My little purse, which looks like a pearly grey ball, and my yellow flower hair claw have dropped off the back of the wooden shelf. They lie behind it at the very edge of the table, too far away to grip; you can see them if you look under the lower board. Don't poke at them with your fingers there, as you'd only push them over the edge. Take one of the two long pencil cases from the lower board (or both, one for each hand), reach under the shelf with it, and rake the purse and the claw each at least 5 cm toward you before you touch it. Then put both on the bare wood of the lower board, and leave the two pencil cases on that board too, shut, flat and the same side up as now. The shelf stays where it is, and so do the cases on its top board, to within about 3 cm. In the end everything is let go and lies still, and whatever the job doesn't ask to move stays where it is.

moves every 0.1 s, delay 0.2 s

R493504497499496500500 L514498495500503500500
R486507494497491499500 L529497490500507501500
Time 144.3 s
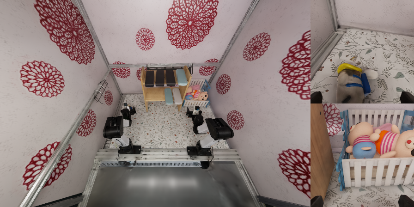C551 R596688381512508599599499488092 L422696394483531594598497519091

R482510492496489499500 L538495487500509501500
R477510492496486499500 L540492487501509501500
R475508491496485499500 L538492487500509501500
R474507491497484499500 L536495486499508501500
R473507490497484499500 L536497485499508501500
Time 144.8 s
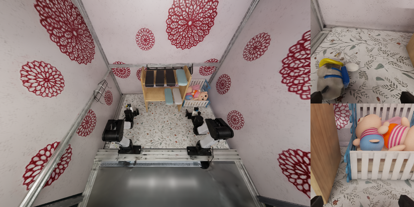C551 R591692379500515599600499500092 L438694389497531595600498504091

R472507490497483499500 L537499484499508501500
R473508490497484498500 L536500484499507500500
R473507490497483498500 L535498484499507500500
R473507489497484498500 L534497484499507500500
R474507489497484499500 L532497485499506500500
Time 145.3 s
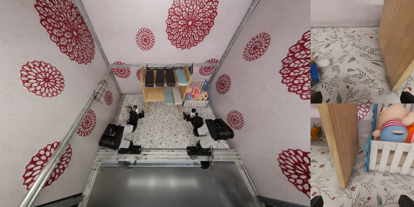C551 R584696376485519597599499516092 L453693383509532594600500491091

R480505491498488499500 L520499489499504500500
R483503493498489499500 L515501491499502500500
R484503493498490499500 L513500492499502500500
R484503493499491499500 L515499492499502500500
R486502494499491499500 L514497493500502499500
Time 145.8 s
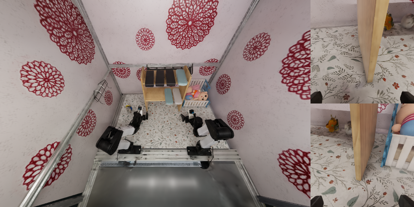C551 R578699374472524593596500528092 L464693379517533593598501481091

R488501495499492499500 L510497495500501499500
R490502495499493499500 L508497497
R491501496500494499500 L507496497501501499500
R491499497501495499500 L507495497
R491499497500495499500 L507495497501501499500
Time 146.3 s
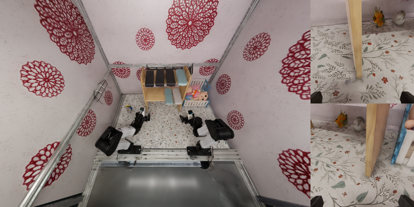C551 R575700372466526590594501535092 L469693376521534592597501477091

R492500497500495499500 L507495497
R493500497500496500500 L504496499
R494498498501497500500 L502496500
R495498499501497500500 L500495501
R495498499 L501495501
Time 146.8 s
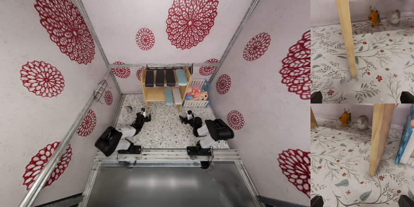C551 R574701372464527589593501537092 L471693375523534591597501475091

R496498499 L501495501
R496498499 L501495501
R497498500 L501495502
R498498500 L501495502
R500498500 L501496502
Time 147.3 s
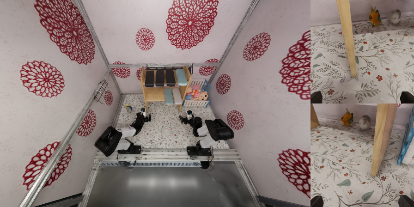C551 R573701371462526589592501539092 L471693375522534592597501476091

R500498501 L501496502
R500498501 L501496502
R501498501 L501496501
R501498501 L501497501
R500498501
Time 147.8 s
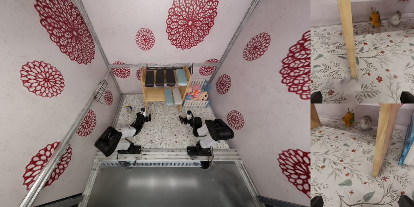C551 R573701371462526588592501540092 L471692375522533592597500476091

R500498501
R501498501
hold
hold
hold
hold
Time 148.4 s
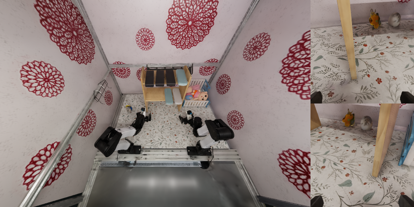C551 R573700371461526589592500540092 L471691375522532592597500476091

hold
L518488497495499501500
L537476494490497501500
L551464491487495501500
L546467488483491503500
L536482486479488507500
L532494485476487511500
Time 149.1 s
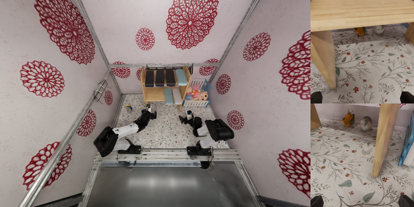C551 R573700371461526589592500540092 L491674375527535590596494473091

L531497487476487512500
L532494488477487511500
L526496493479487510500
L520500495481488510500
L512505496483490511500
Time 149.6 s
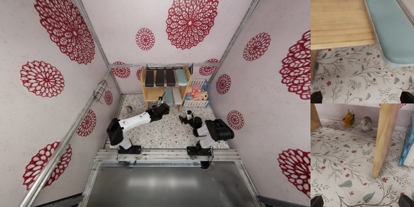C551 R573700372461526589592500540092 L515661372519555582598492483091

L504509495487492511500
L503511496489494510500
L503511497490495509500
L506509500491496507500
L505510500492496506500
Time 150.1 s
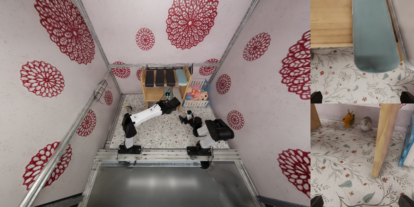C551 R573700372461526589592500540092 L525657373509566575600494493091

L503511498492497506500
L502511498493498506500
L502512497493499506500
L502512497493499506500
L502512498493499506500
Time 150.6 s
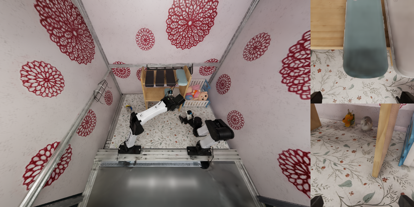C551 R573700372461526589592500540092 L529655374507569572600494496091

L503512498494499506500
L499514497494499506500
L497515496495500506500
L495515496495500506500
L496514497496500505500
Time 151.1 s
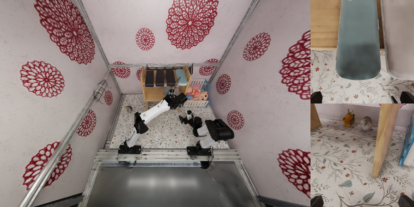C551 R573700372461526589592500540092 L531655374506570571600495497091

L496513497496500504500
L497513498496500504500
L497512498497500504500
L498511499497500504500
L498508500
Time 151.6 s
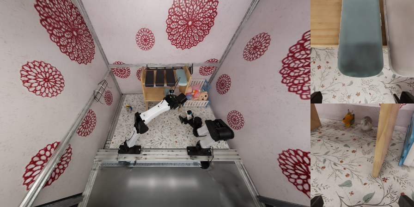C551 R573700372461526589592500540092 L530656374504572569600497497091

L499504500
hold
L499497500
L500497501
L500497501
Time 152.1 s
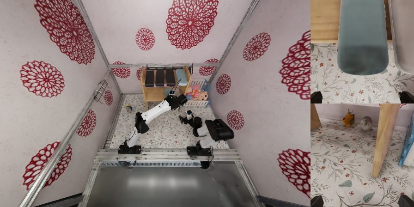C551 R573700372461526589592500540092 L530659373502574567600500497091

L501497501
L501497501
L501497500
L500498500
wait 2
L500506512
L499513521
L500516523
L498519525
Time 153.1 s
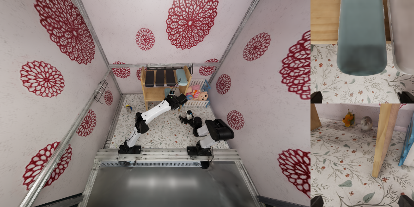C551 R573700372461526589592500540092 L531658375503573568600498497091

L501516523
L502516520
L502516517
L501513515
L501511514
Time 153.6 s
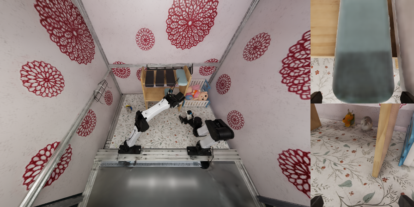C551 R573700372461526589592500540092 L530663382503573568600498498091

L501510513
L501508513
L501505514
L501502512
L501502509
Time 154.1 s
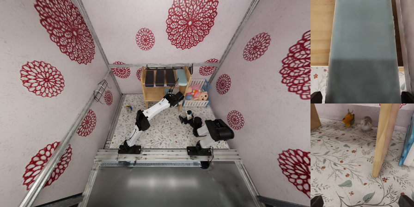C551 R573700372461526589592500540092 L530666386502574567600499498091

L501502506
L501502505
L501503505
L501502505
L501502504
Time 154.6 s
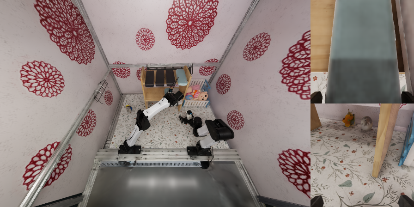C551 R573700372461526589592500540092 L530666387502574568600499497091

L501502503
hold
hold
hold
hold
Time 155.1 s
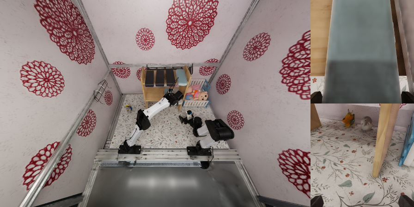C551 R573700372461526589592500540092 L530666388503574568600499496091

L500500500501499500460
L500500500501499500460
L499500500501499500460
L499500500500499500460
L499500500500499500460
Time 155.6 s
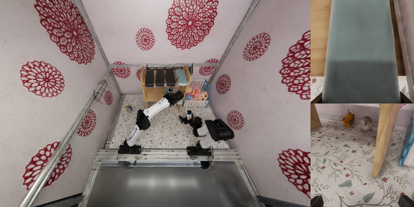C551 R573700372461526589592500540092 L530666388503574568600499496075

L498492491
L497484483
L494482469
L491479458
L490477448
L490477458
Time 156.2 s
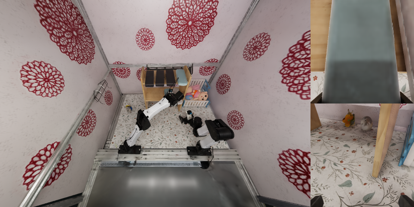C551 R573700372461526589592500540092 L530666384501574567600500497075

L487477462503499499490
L483478463505499500490
L480479458506499501490
L484476469507499499490
L483478468508500501490
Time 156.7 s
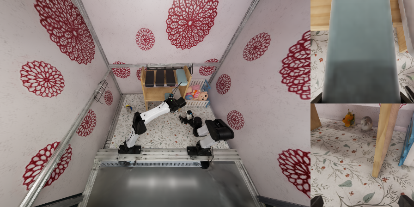C551 R573700372461526589592500540092 L527665367501576565600503494075

L478483468509501503490
L473487463510502506490
L479484473510501504490
L479486476512503505490
L474494478513504509490
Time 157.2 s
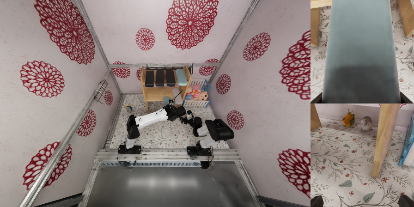C551 R573700372461526589592500540092 L523664351501573569599510487075

L470499479512505510490
L471502482513506512490
L472505486514508512490
L477502493513506511490
L477506497512507513490
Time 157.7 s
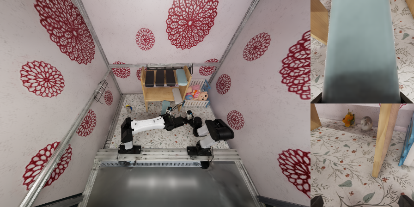C551 R573700372461526589592500540092 L513671343496567574595526481075

L478509501513508514490
L479507501511507512490
L478509504511508514490
L480509509512509515490
L482506508511508513490
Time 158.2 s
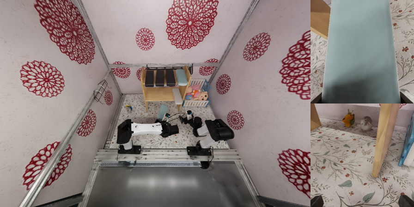C551 R573700372461526589592500540092 L504682342491561579585546475075

L481507514511507515490
L481507519512507516490
L482503519511506514490
L480502525511505516490
L482500530512505517490
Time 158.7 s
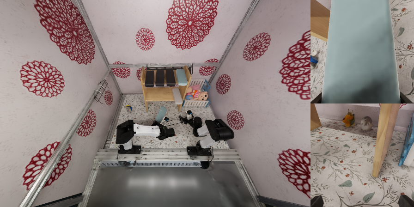C551 R573700372461526589592500540092 L497691346486554583571564470075

L484497528511504515490
L483496531511503517490
L485495536512502518490
L486495533511501517490
L485495536510500519490
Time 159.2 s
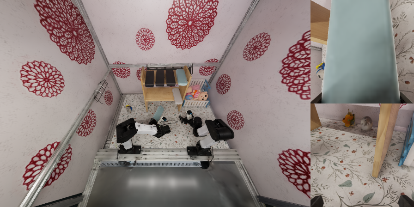C551 R573700372461526589592500540092 L491695356481546587558576472075

L487493538510500520490
L488491535510499518490
L488492537509498519490
L490491539509497519490
L490490537508496517490
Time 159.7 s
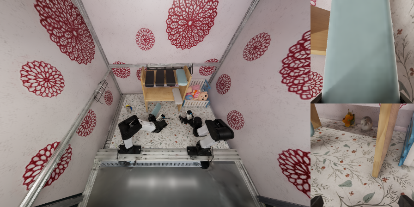C551 R573700372461526589592500540092 L485698370471536589538589476075

L490491538507494516490
L493490540506494514490
L496490543506493512490
L499486533506494508490
L500485528506495505490
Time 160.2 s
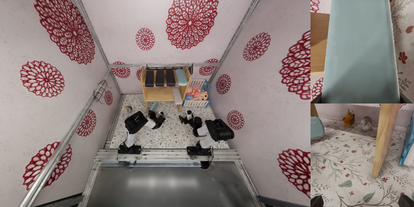C551 R573700372461526589592500540092 L481701385460527587517596478075

L500485524506496503490
L499488524506496503490
L497489522505495502490
L498489518505496501490
L500487515506496500490
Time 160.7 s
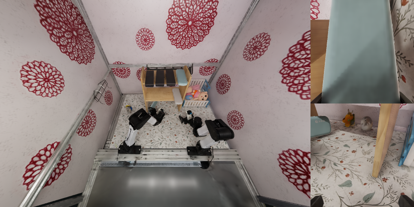C551 R573700372461526589592500540092 L480702394454523586509597479075

L500488513506497499490
L499489512505497499490
L499489512505497499490
L499489513505497499490
L500489510505497499490
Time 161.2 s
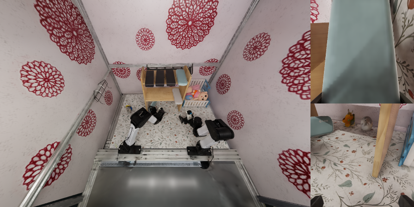C551 R573700372461526589592500540092 L480702398452522585507598479075

L500489507505497498490
L500489504505498498490
L500489504505498497490
L500490503505498497490
L500490503505498497490
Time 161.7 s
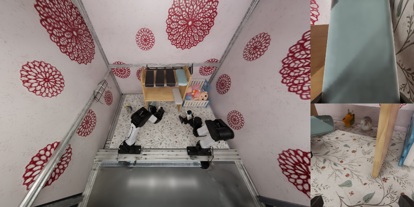C551 R573700372461526589592500540092 L480702400452521585506598479075

L500491503505498497490
L500492502504498498490
L500495502
L500497501
hold
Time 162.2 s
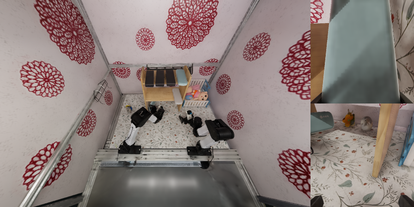C551 R573700372461526589592500540092 L480699400450518585509598484075

hold
hold
L497501513498497502490
L494500527497493504490
L494500539497494506490
L493503541497496509490
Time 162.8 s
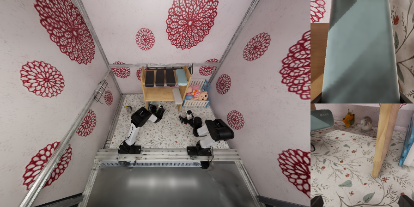C551 R573700372461526589592500540092 L480698404448517584510598486075

L495506534496499511490
L499504536497502511490
L503498540499504510490
L505494540501505508490
L506494543502507507490
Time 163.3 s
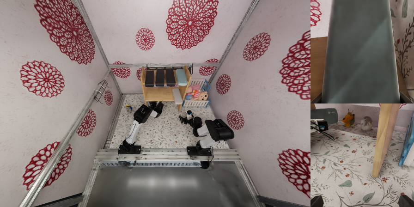C551 R573700372461526589592500540092 L477699420441513580500599484075

L507495544501508507490
L508496540501509506490
L510497532500515504490
L512498524500521503490
L516499519500525501490
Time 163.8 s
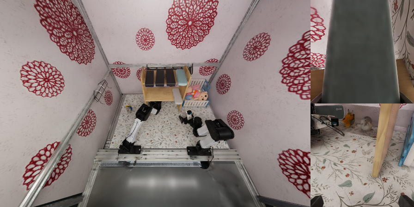C551 R573700372461526589592500540092 L476698436444507582492599486075

L517500516500528501490
L521499516500529500490
L524492518502529499490
L532489522502529499490
L538489523502529500490
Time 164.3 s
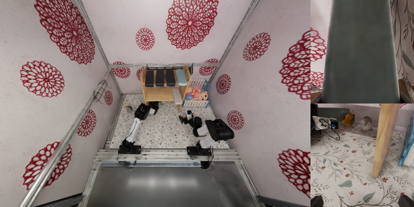C551 R573700372461526589592500540092 L478701442463508593488598487075

L546489521502529500490
L551490519502530499490
L551497509501530500490
L549505501499530501490
L545508493498530502490
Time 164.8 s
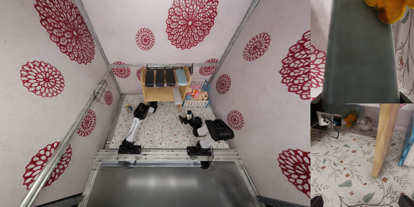C551 R573700372461526589592500540092 L489696449490505599487599493075

L542508487498530501490
L539507479499530501490
L538499474501529500490
L537489468503528499490
L537490462501526500490
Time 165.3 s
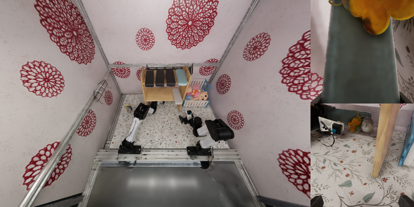C551 R573700372461526589592500540092 L500701445519508598484599495075

L536491461500524500490
L532490464500521499490
L532490467500519499490
L529490473501516499490
L526489476500514498490
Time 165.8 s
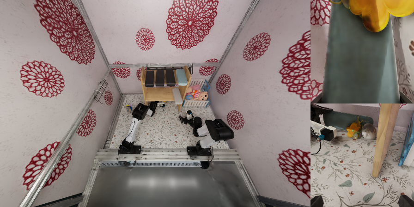C551 R573700372461526589592500540092 L504701437533510594483598495075

L523489477500513498490
L522490477499513498490
L522490478499512498490
L522490478499512498490
L521490478499512498490
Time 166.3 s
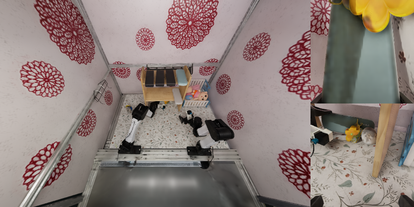C551 R573700372461526589592500540092 L506701432539511591483598495075

L521490478499512498490
L520490481499511498490
L519490484499510498490
L518490486500509498490
L517490487500509498490
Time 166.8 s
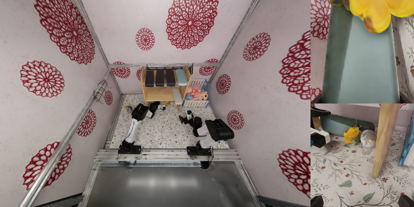C551 R573700372461526589592500540092 L508701429542512590483598494075

L516490487500509498490
L516490487500509498490
L515490489500508498490
L511491493500505498490
L505493497500503498490
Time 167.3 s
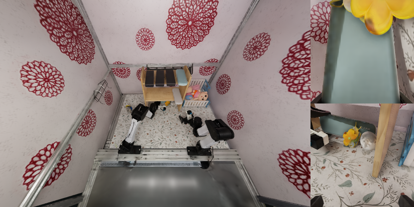C551 R573700372461526589592500540092 L511700427547513587483598494075

L500497500
L497501501
L496502502
L497502502
L498501501
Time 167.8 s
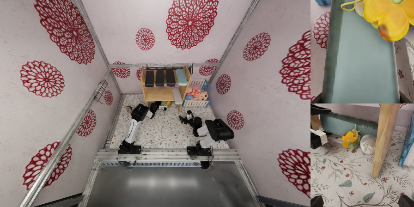C551 R573700372461526589592500540092 L513698426550512586485599495075

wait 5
L495501501500491500490
L490501501500483500490
L482500500500475499490
L480498498499473498490
L473495495498471496490
L465490494498470495490
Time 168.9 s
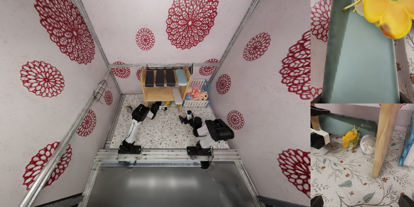C551 R573700372461526589592500540092 L510700425536513593485599492075

L460486488497470492490
L459486483496470490490
L461488474494473487490
L464492468493475485490
L472497474494481488490
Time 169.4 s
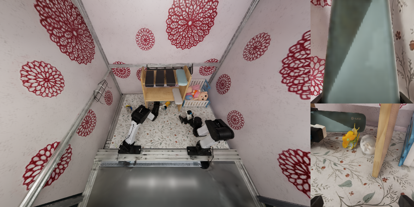C551 R573700372461526589592500540092 L498696419505517598497599483075

L477499471493484488490
L479501467492485487490
L480503465492487488490
L485499462493488487490
L488500460492488487490
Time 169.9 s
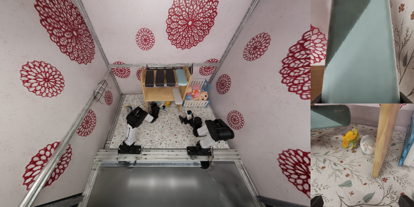C551 R573700372461526589592500540092 L489693405491527596519595475075

L489502457491488488490
L492502455490489488490
L493504454490489488490
L493506451489489489490
L491509463491490494490
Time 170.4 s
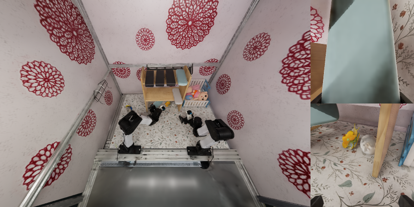C551 R573700372461526589592500540092 L490690389490537592540586469075

L491509463491490495490
L493507462492490495490
L496502456492490493490
L498496467495492495490
L499492469496491494490
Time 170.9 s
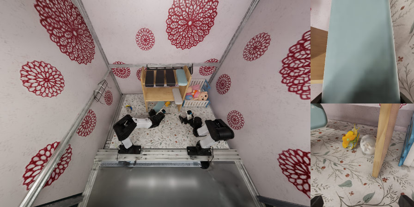C551 R573700372461526589592500540092 L491692374491549587551577462075

L500492467496490494490
L502491461495490493490
L500491469497492496490
L497488470497491495490
L498486468496490494490
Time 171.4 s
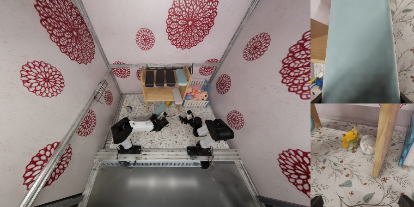C551 R573700372461526589592500540092 L497690360495556583564566460075

L503483463495490492490
L501486471497493495490
L501479472496491493490
L502471471495489490490
L510456475495486486490
